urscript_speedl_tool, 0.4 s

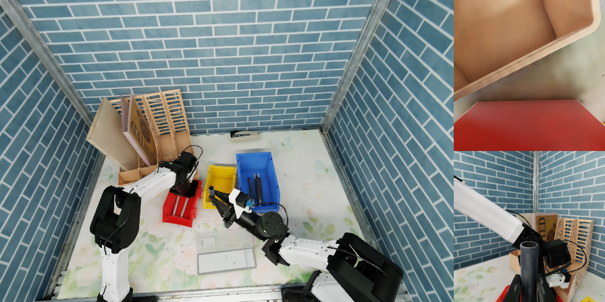R -50 625 316, -82 -25 52, 53 0 85, 14. L -180 870 453, 5 98 19, 98 -1 -22, 13. Camera 888, -2 79 62, 100 2 0

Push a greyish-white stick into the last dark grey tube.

speedl(in_tool([0.000, 0.000, 0.000, 0.00, 0.00, 0.00]), a=5) # right
rq_move(255) # right
speedl(in_tool([0.014, 0.006, -0.092, -0.01, 0.05, 0.01]), a=5) # left
rq_move(244) # left
